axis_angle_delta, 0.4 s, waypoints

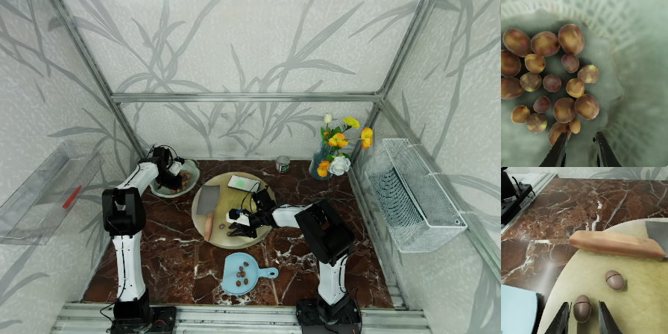R 275 14 77, -12 87 -49, 99 11 -3, 30. L 528 284 56, 30 -12 -95, -38 -93 0, 27. Camera -112 -62 888, 67 -1 -75, -3 -100 -2

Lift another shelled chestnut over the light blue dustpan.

right position: -0.2 0.0 -1.6; rotation: 0.84 -0.21 0.50 0.8; gripper: 2.9
left position: 0.0 0.0 0.0; gripper: 2.8
